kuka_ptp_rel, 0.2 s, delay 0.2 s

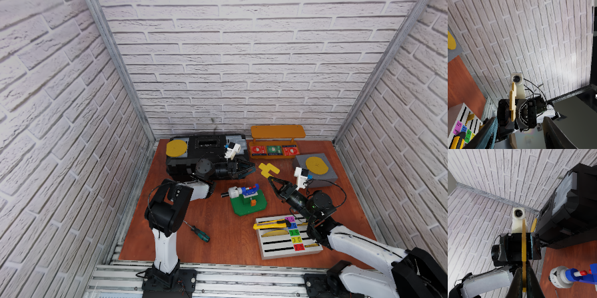R joints 31 68 23 51 -15 71, 304 -78 260, 70 71 8, 29 -18 -94, 3. L joints -22 112 59 80 66 -96, 350 -5 274, 0 -98 18, -31 17 94, 48. Camera -91 82 894, 65 3 -76, 3 -100 -2

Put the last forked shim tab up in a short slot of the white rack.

R: GRIP(0.0)
L: PTP_REL {A1 0.05, A2 0.26, A3 0.19, A4 0.25, A5 0.19, A6 -0.49}
L: GRIP(49.0)
